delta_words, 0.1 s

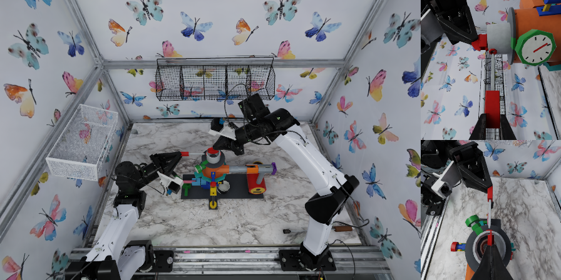R 20 548 415, -78 62 2, -2 -6 100, 2. L -120 589 406, 80 -5 60, 0 100 9, 16. Camera 881, 0 77 63, 100 0 0

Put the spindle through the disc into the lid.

R right 1 up 4 near 2 tipaway 1 tipleft 1 close 2 L right 0 tipaway 0 close 16
